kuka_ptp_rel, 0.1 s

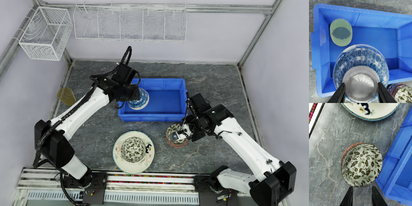R joints 31 71 62 -67 -12 -87, 190 -144 171, 10 32 -94, 86 45 24, 28. L joints -32 95 87 -52 -3 -34, 357 91 208, 44 -23 -87, -2 -97 25, 46. Camera -104 -15 930, 50 1 -86, 3 -100 1

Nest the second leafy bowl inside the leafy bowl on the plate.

R: PTP_REL {A1 0.54, A2 0.18, A3 -0.34, A4 -0.11, A5 0.45, A6 0.39}
R: GRIP(28.7)
L: PTP_REL {A1 -0.34, A2 0.37, A3 -0.16, A4 0.21, A5 -0.80, A6 0.16}
L: GRIP(0.4)
